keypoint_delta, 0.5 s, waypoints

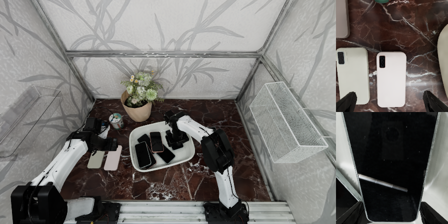R 52 805 401, 1 100 -2, 95 0 32, 72. L -327 734 350, 2 95 32, 100 -2 0, 87. Camera 847, 0 78 62, 100 0 0

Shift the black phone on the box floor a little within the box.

R500517498517500499488499489 L500500500504500500496500500
